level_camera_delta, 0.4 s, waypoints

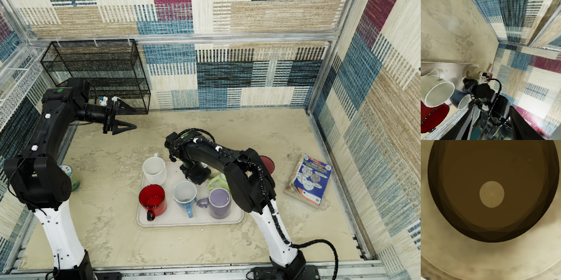R -52 827 486, 15 98 10, 73 -4 -69, 16. L -261 593 578, 89 41 18, 35 -89 28, 56. Camera 870, -1 77 63, 100 2 0

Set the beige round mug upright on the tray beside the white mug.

R438443549515469532484 L497504501495500497499
